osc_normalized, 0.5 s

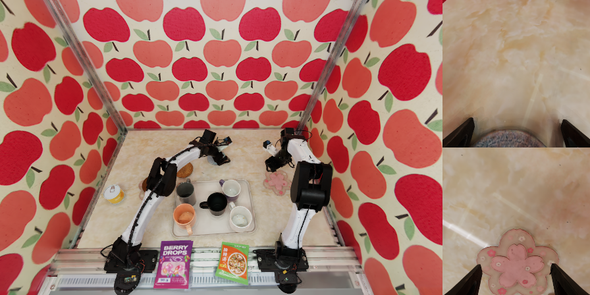R 402 -330 78, 17 13 -98, 54 -84 -2, 77. L 526 -86 13, 28 -67 -69, -92 -38 0, 92. Camera -126 -50 868, 64 -1 -77, -1 -100 1

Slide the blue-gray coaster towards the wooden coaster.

[0.000, 0.000, 0.000, 0.000, 0.000, 0.000, -0.68, -0.037, 0.124, 0.001, -0.016, -0.005, -0.031, -1.00]
